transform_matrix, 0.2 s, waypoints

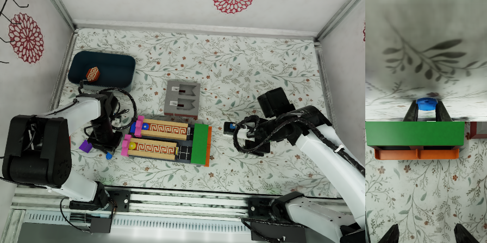R 210 -163 132, 3 33 -94, 100 -7 0, 67. L 172 305 14, -40 5 -92, -13 -99 0, 21. Camera 25 37 800, 34 0 -94, 5 -100 2
right matrix: 0.068 0.997 0.028 0.210 0.942 -0.073 0.329 -0.163 0.330 0.004 -0.944 0.132; gripper: 0.067
left matrix: 0.909 -0.129 -0.396 0.172 -0.120 -0.992 0.047 0.305 -0.398 0.004 -0.917 0.014; gripper: 0.021

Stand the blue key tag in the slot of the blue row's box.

right matrix: 0.069 0.997 0.023 0.210 0.943 -0.073 0.325 -0.164 0.326 -0.001 -0.945 0.131; gripper: 0.066
left matrix: 0.919 -0.121 -0.375 0.175 -0.117 -0.993 0.032 0.305 -0.376 0.014 -0.927 0.030; gripper: 0.005
